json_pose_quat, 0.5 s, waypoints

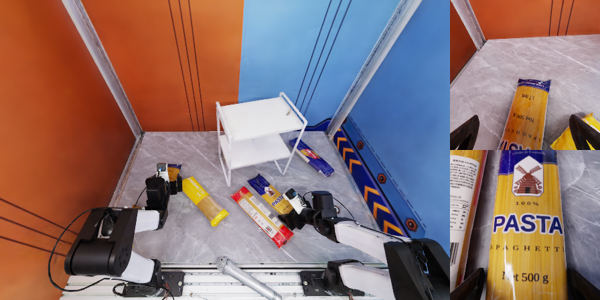R 257 -211 17, 51 45 -73, 65 -76 -1, 85. L 387 322 91, 92 14 -37, 11 -99 -10, 96. Camera -54 57 792, 65 0 -76, 0 -100 -1
{"right": {"position": [0.257, -0.211, 0.017], "rotation": [0.132, -0.873, -0.323, -0.340], "gripper": 0.085}, "left": {"position": [0.387, 0.322, 0.091], "rotation": [0.071, -0.828, -0.017, -0.557], "gripper": 0.096}}

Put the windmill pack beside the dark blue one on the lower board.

{"right": {"position": [0.258, -0.215, 0.014], "rotation": [0.125, -0.879, -0.313, -0.337]}}
